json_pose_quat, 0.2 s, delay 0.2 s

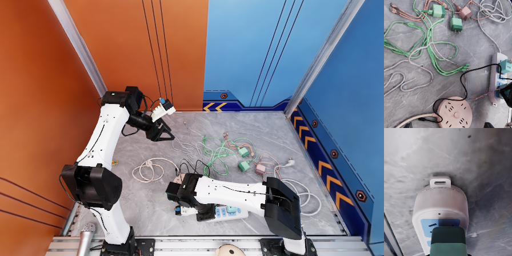R 127 -11 70, 3 -33 -94, 99 10 0, 25. L 350 148 282, 5 -75 -66, -89 -33 32, 57. Camera -56 58 793, 65 0 -76, 0 -100 0
{"right": {"position": [0.127, -0.011, 0.070], "rotation": [0.123, 0.660, 0.732, -0.114], "gripper": 0.025}, "left": {"position": [0.350, 0.148, 0.282], "rotation": [0.343, 0.781, -0.466, 0.234], "gripper": 0.057}}

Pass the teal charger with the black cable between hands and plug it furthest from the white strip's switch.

{"right": {"position": [0.126, -0.007, 0.054], "rotation": [0.117, 0.660, 0.733, -0.114], "gripper": 0.000}, "left": {"rotation": [0.344, 0.781, -0.466, 0.235], "gripper": 0.055}}
